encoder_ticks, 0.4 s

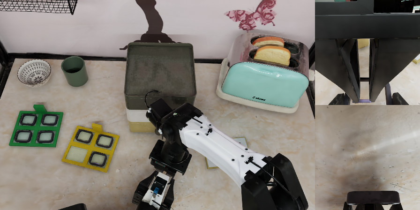R joints 38 120 97 -70 -15 61, 283 -30 73, -20 18 -96, -42 -90 -9, 13. L joints -66 114 31 66 -41 -7, 266 -27 66, 89 -40 -22, -43 -90 -9, 49. Camera 5 0 867, 54 -1 -84, 1 -100 2
2475,3414,3155,1253,1876,2744,13,1300,3349,2402,2800,1585,1970,49

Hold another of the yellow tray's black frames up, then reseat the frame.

2479,3399,3169,1225,1875,2748,0,1300,3349,2403,2805,1585,1970,34
